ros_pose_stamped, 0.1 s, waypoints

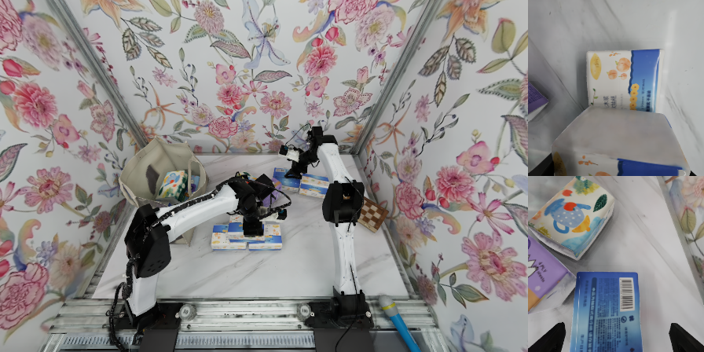R 548 -176 120, 23 60 -77, 97 -19 14, 94. L 265 -39 108, 1 -20 -98, -100 -1 0, 77. Camera -59 -61 793, 64 0 -77, 0 -100 0
right_pose: {position: {x: 0.5476, y: -0.1756, z: 0.1199}, orientation: {x: -0.712, y: -0.614, z: -0.300, w: 0.162}}
right_gripper: {position: 0.0940}
left_pose: {position: {x: 0.2652, y: -0.0394, z: 0.1075}, orientation: {x: 0.708, y: -0.700, z: 0.071, w: 0.068}}
left_gripper: {position: 0.0771}

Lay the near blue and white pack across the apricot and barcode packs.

right_pose: {position: {x: 0.5397, y: -0.1728, z: 0.1094}, orientation: {x: -0.718, y: -0.608, z: -0.283, w: 0.187}}
right_gripper: {position: 0.0952}
left_pose: {position: {x: 0.2573, y: -0.0310, z: 0.1076}, orientation: {x: 0.708, y: -0.701, z: 0.057, w: 0.061}}
left_gripper: {position: 0.0706}
